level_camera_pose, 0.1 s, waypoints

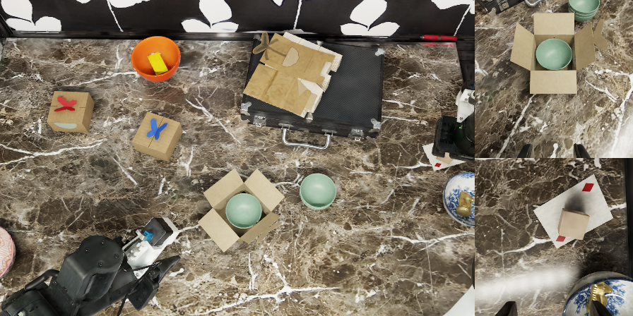R 393 829 373, 4 99 13, 97 -1 -24, 52. L -133 783 170, 57 65 50, 66 0 -75, 30. Camera 939, -2 92 40, 100 2 0
R598707343504599513597499476052 L467696292557565550566500425030

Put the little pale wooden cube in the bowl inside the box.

R601706346506598517597499474051 L467696292557566550566500425030
